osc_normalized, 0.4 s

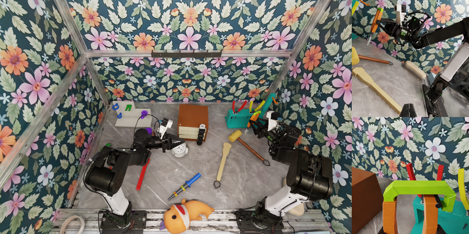R 425 -347 196, 86 50 -6, 49 -86 -12, 43. L 289 43 216, 1 -100 5, -82 2 57, 0. Camera -119 66 889, 64 1 -77, 0 -100 -1

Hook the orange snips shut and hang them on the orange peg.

[0.144, -0.249, 0.009, -0.052, -0.073, -0.191, 1.00, 0.000, 0.000, 0.000, 0.000, 0.000, 0.000, 1.00]
